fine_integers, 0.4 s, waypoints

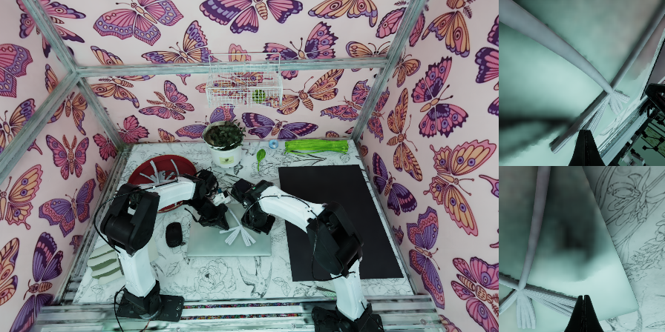R 262 -17 47, -1 0 -100, -37 -93 0, 0. L 269 101 39, -23 -58 -78, -6 -79 61, 0. Camera -102 -29 881, 62 6 -78, 8 -100 -2
26246,-1657,4713,-30821,5990,137,0,26882,10087,3892,24750,-1796,-2670,0

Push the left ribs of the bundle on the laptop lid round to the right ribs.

26233,-1122,2654,-30753,5955,61,60,26726,10390,1572,24802,-1562,-2914,0
